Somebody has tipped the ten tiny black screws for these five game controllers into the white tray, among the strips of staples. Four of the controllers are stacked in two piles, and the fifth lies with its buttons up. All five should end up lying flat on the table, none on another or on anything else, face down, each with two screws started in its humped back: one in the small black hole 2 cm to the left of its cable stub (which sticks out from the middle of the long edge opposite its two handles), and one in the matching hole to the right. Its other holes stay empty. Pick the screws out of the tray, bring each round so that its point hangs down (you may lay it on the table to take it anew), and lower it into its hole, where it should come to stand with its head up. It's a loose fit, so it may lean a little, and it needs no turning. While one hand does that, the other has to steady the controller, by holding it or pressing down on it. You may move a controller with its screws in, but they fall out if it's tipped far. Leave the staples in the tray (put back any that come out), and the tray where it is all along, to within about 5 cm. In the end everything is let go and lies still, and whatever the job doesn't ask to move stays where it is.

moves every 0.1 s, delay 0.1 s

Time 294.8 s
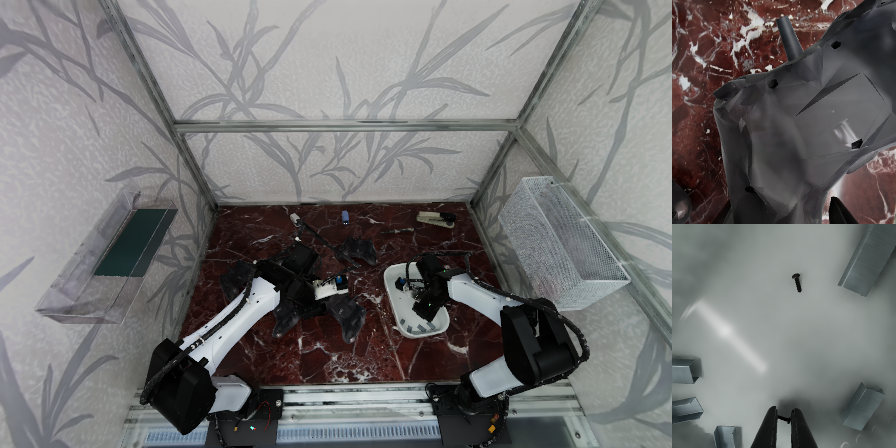C552 R569726334492600504560502580007 L490693326544589507517499402052

R502504501502489500494 L511481490501520491490
R502502501502493499494 L511481492501514491490
R502500502502496499494 L511482493500509491490
R502499501 L511482494500506491490
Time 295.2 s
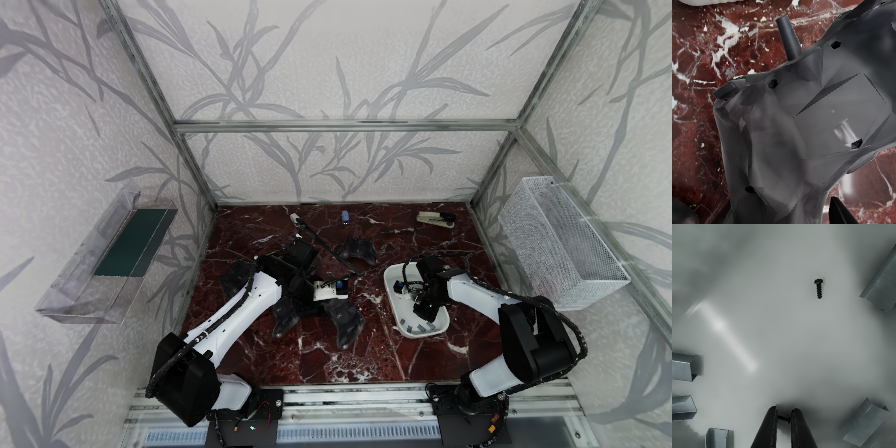C552 R569728334491600503551502586007 L490693325545589501502500400052

R502499501 L511482495500504491490
R502499501 L511482496499504491490
R503499501 L510483496499503492490
R503499501 L508487496499502493490
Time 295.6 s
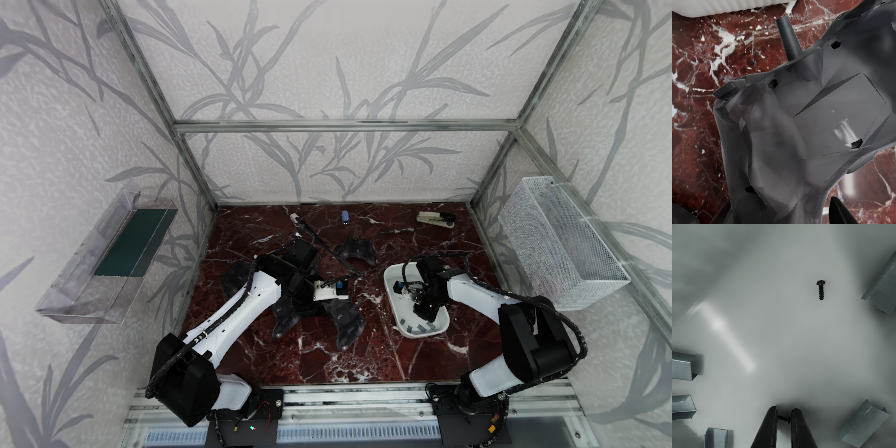C552 R569728334491600503550502587007 L492691324548588500499500400052

R502500501 L505493496499501496490
R502499501 L502497496
R502500501 L500498498
R502499501 L500498499
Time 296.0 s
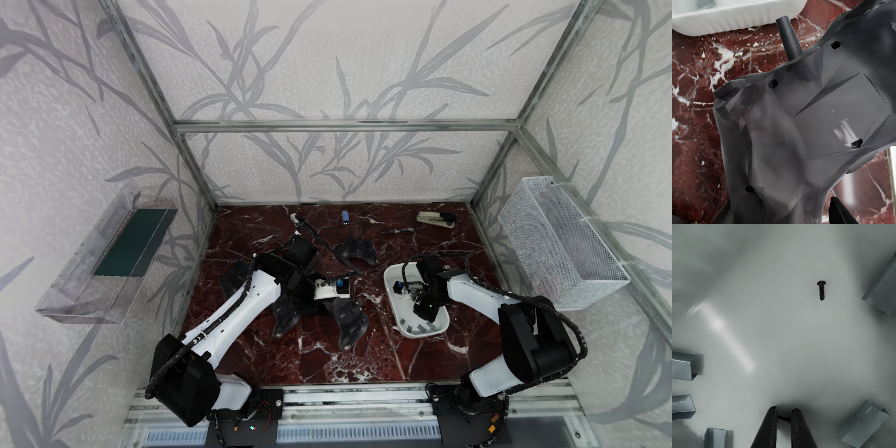C552 R569728334491599504549501587007 L493689324552586498497499400052

R502499501
hold
hold
hold
